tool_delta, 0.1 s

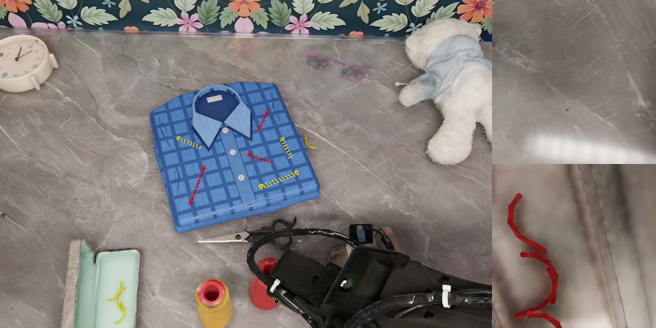R 181 660 156, 32 92 24, 95 -31 -11, 2. L -336 567 158, -6 92 38, 99 1 15, 14. Camera 702, 1 85 52, 100 -1 0

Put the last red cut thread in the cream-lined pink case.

R497502509497499498512 L500500500500500500499
